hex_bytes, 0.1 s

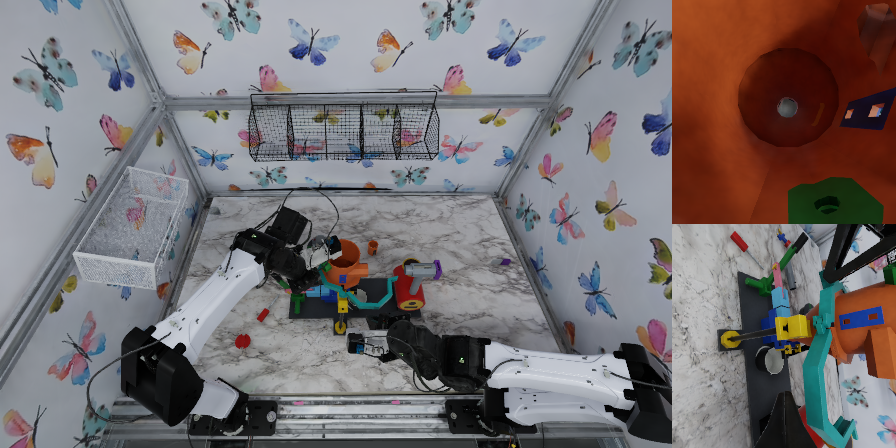R 80 706 287, -51 53 67, 11 -74 67, 0. L -53 684 385, 44 88 20, 42 1 -91, 24. Camera 881, 0 77 63, 100 0 0

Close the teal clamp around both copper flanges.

8008008008018067F6FFF800800800800800800DDA
